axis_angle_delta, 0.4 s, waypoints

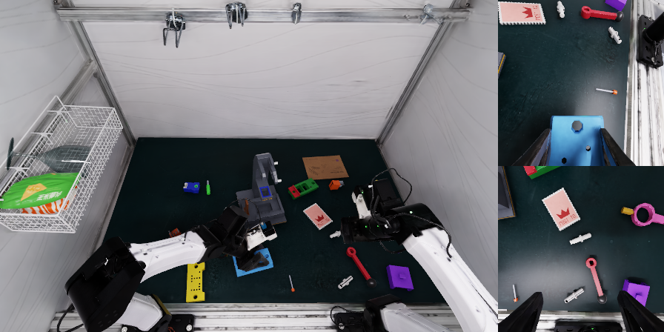R 215 -268 177, 36 0 -93, 5 -100 2, 80. L 182 4 82, 2 -72 -69, -95 -23 21, 53. Camera -121 56 877, 64 -1 -77, -1 -100 1

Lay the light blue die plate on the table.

right position: -0.1 0.0 0.3; rotation: 0.46 0.42 -0.79 3.1; gripper: 8.0
left position: 1.6 -2.2 -2.4; rotation: 0.10 -0.96 -0.28 11.4; gripper: 4.0
